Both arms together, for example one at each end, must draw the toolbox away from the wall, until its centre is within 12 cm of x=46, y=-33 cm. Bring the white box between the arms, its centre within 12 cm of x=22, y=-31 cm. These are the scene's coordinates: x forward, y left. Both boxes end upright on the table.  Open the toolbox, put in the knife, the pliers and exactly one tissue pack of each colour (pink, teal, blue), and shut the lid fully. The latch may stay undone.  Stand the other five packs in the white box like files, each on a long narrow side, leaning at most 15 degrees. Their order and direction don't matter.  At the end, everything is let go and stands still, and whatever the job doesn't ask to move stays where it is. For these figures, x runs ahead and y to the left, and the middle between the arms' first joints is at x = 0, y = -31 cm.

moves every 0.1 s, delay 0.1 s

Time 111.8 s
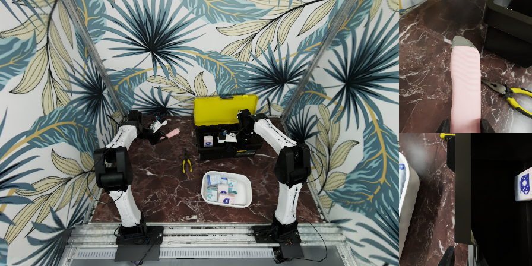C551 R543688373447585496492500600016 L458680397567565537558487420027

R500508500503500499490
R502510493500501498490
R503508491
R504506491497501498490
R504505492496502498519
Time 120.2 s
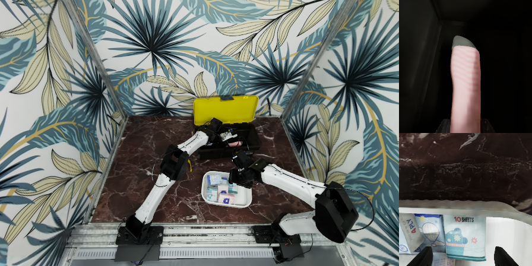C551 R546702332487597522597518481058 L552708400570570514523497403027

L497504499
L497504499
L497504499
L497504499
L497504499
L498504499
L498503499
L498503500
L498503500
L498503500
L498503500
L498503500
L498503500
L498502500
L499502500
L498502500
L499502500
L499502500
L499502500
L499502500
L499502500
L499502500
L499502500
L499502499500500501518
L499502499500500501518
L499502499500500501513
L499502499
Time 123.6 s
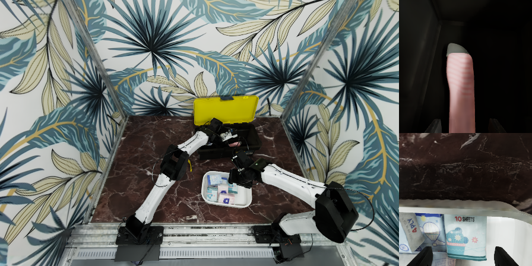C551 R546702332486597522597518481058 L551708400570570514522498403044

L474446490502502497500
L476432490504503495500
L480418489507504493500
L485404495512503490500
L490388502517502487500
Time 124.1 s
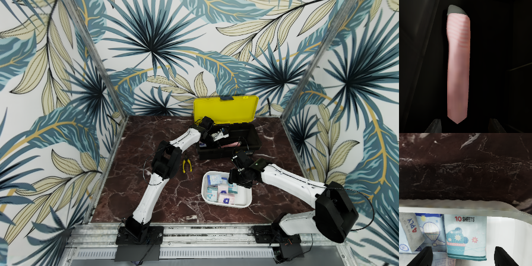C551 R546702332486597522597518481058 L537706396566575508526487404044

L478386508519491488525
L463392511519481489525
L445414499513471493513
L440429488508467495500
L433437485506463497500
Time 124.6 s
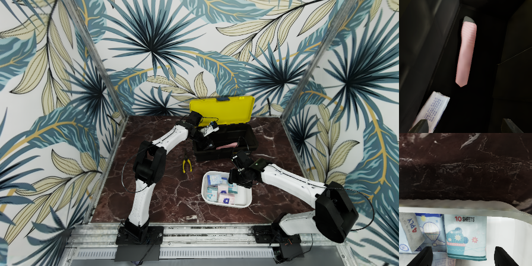C551 R546702332486597522597518481058 L520689392564574520544486411068

L427439490506460498500
L430446496507455499500
L436460495505452500500
L447482496501450502500
L451499496497448504500
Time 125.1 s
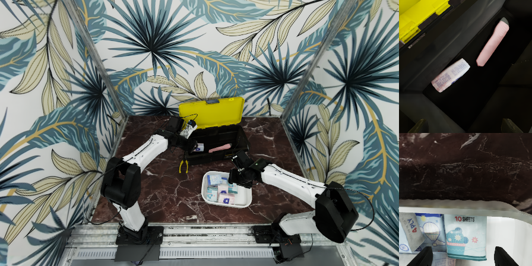C551 R546702332486597522597518481058 L492680385546578543581483444068

L461509496495448504500
L473504499498451502500
L481506504500456504500
L487514505500461504500
L498523510503473504500
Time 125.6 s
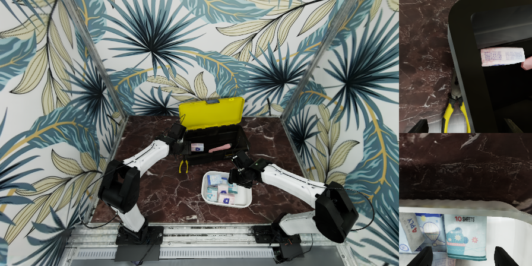C551 R546702332486597522597518481058 L479693381513588546598482506069

L508524515507485503500
L510516509507495504500
L506523501503500507500
L500500500500500500500
L500500500500500500500
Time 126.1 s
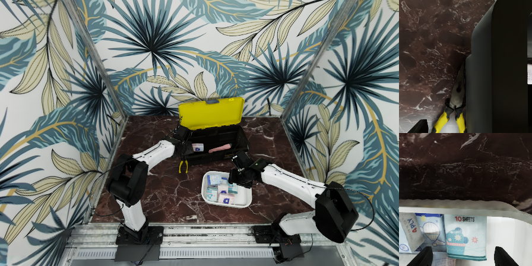C551 R546702332486597522597518481058 L478698384509588547596480519069

L499496501
L501495502
L501495503503502501500
L501494503504502501500
L501494503504502502500
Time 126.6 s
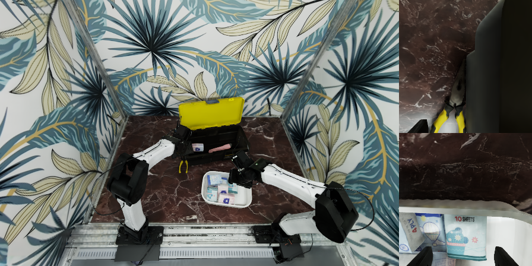C551 R546702332486597522597518481058 L478698383510589544595479521069

L501494503504502502500
L495492500500501510482
L490490496497499519482
L490484497496500523489
L490479499498500525500
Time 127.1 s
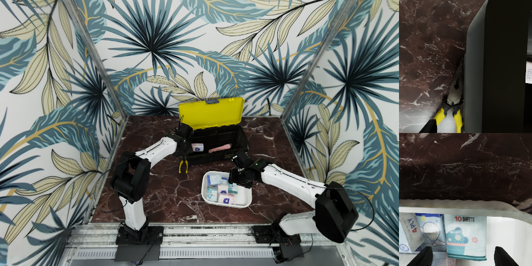C551 R546702332486597522597518481058 L479698383505592540596485522051

L502472507503502518500
L514466516509504510500
L514466515511504505500
L513466514512504501500
L512465513512503499500
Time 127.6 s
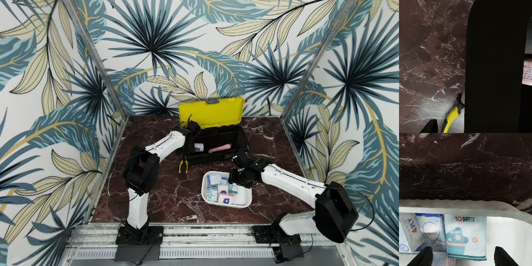C551 R546702332486597522597518481058 L478698384487594532597505523051

L513465513513503498500
L514465514513503497500
L514465514513504497500
L514467513512503496500
L510471510510503496500
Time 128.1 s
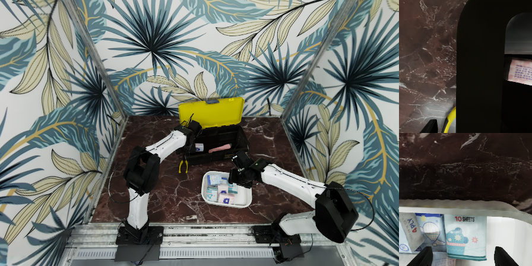C551 R546702332486597522597518481058 L479696384486593534597507522051

L506477508508502497500
L503486506505501498500
L502495504
L501502501
L501503499
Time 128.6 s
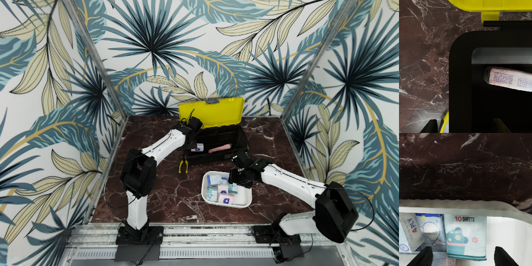C551 R546702332486597522597518481058 L481689387489590542598502521051

L501503499
L500503499
L500503499
L500503499
L500503499
L500503499
L500503499
L500503499
L498507499498499499494
L496512498496499498494
L497512498496499498500
L498511497497499498500
L497511498497499499460
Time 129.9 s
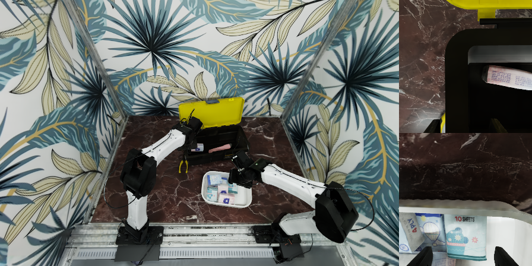C551 R546702332486597522597518481058 L482689387490590542598501520045

L496511498497499500460
L497510498497499499477
L499509498498500499483
L499509498498500499483
L499509498498500499483
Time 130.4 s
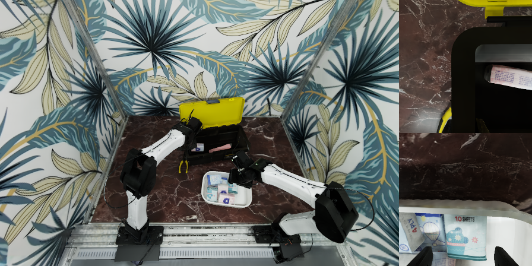C551 R546702332486597522597518481058 L481689386490590541598501520018

L499509498
L498509498
L498509498
L498509499
L498509499
L498509498
L498509498
L498509498
L498509498
L498509499
L498509499
L498509498
L498509498
L504510501497501501490
L508511503496503502490
L514511507495504502490
L519511509495505502490
L520512509496506502490
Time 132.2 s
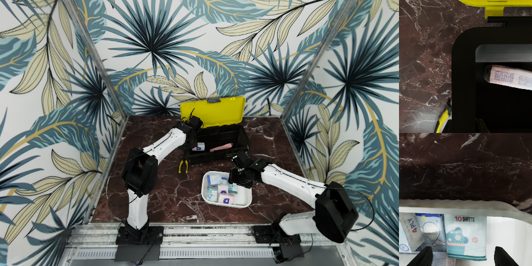C551 R546702332486597522597518481058 L483689389491591541598501520018

L521512507496506502490
L523512507496507502490
L525512507496507502490
L526510508498507501490
L525508508499506501490
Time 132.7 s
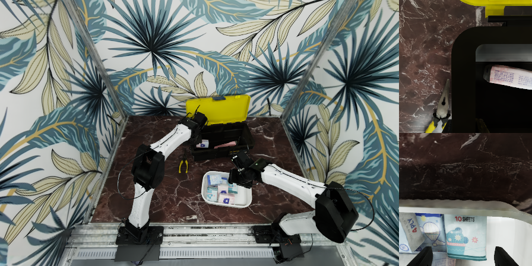C551 R546702332486597522597518481058 L489689395493591541599500516018

L520508504499505501490
L516508501499505501490
L512508498498504501539
L511508497498504501539
L511507498499504501530
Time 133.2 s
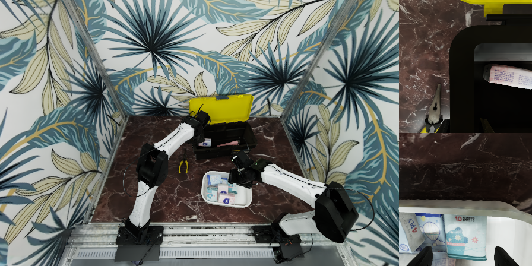C551 R546702332486597522597518481058 L493691397494591540599501514040

L507500499
L504495501
L501495502
L500495502
L495488496498499502500
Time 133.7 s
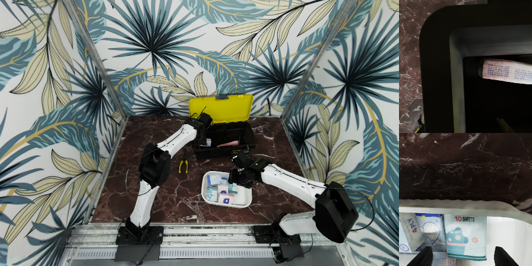C551 R546702332486597522597518481058 L496693396495592540599501511056

L491481489495499504500
L490472488494499504500
L490472487493500505500
L494476494496499503500
L498480500499499501500
